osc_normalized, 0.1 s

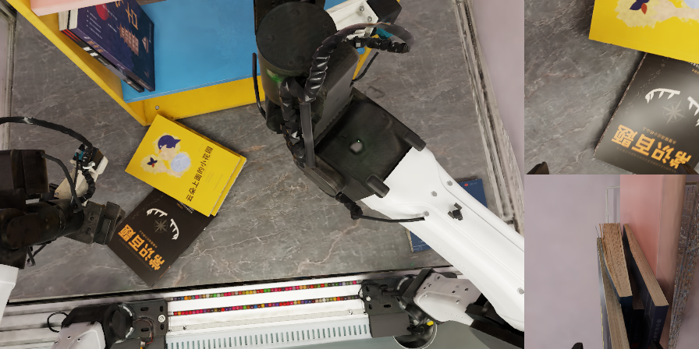R 438 -55 435, 100 -4 -7, -7 0 -100, 41. L 221 291 140, 20 -8 -98, -38 -92 0, 80. Camera 142 -7 756, 18 -1 -98, -9 -100 0

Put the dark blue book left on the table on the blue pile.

[-0.047, 0.006, 0.002, 0.000, 0.000, 0.000, 0.12, 0.000, 0.000, 0.000, 0.000, 0.000, 0.000, -0.72]
